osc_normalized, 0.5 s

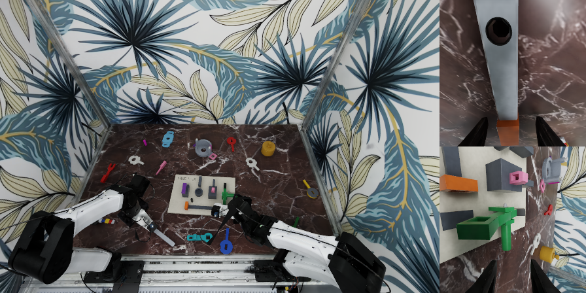R 243 -147 82, 78 16 -60, 61 -4 79, 38. L 201 274 17, 9 17 -98, -83 56 3, 52. Camera -113 -65 890, 62 -1 -79, -1 -100 1

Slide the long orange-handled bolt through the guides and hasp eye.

[0.000, 0.000, 0.000, 0.000, 0.000, 0.000, 0.16, -0.007, 0.003, 0.016, 0.012, -0.007, 0.008, -0.13]
